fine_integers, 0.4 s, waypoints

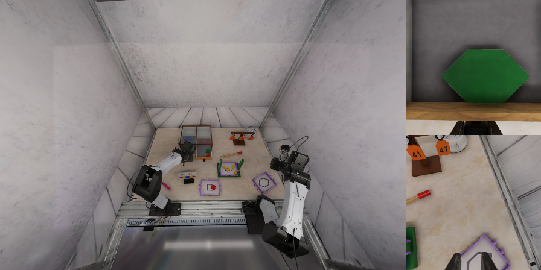R 217 -397 253, 68 -20 -70, -27 -96 1, 21. L 340 183 92, 45 1 -89, 0 -100 -1, 20. Camera -117 59 902, 65 -1 -76, -1 -100 0
21663,-39725,25343,27754,-3710,11566,2057,34035,18270,9179,-30511,68,-7204,2046

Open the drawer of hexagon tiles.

21829,-39692,25071,27897,-3543,11511,2064,30394,18591,8951,-30801,76,-5842,872
